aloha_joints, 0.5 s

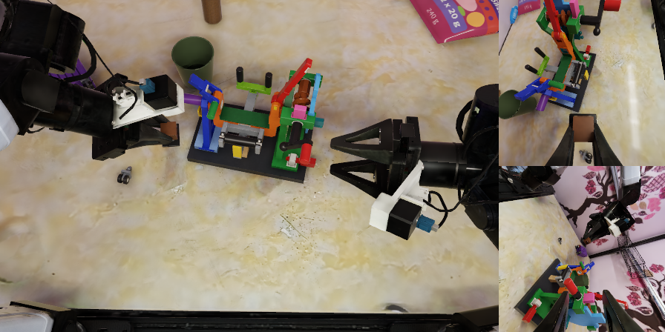R joints 9 63 33 1 -69 -93, 229 -104 221, 16 97 -18, 42 10 90, 42. L joints -11 82 70 -57 39 70, 285 147 190, 17 -65 -74, -99 -9 -14, 20. Camera -2 12 712, 41 1 -91, 1 -100 -1
[-0.185, 1.438, 1.224, -0.999, 0.673, 1.224, 0.22, 0.165, 1.094, 0.582, 0.022, -1.203, -1.616, 0.46]

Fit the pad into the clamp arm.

[-0.596, 1.419, 1.379, -1.153, 0.635, 1.228, 0.00, 0.385, 1.049, 0.419, 0.527, -1.159, -1.755, 0.57]
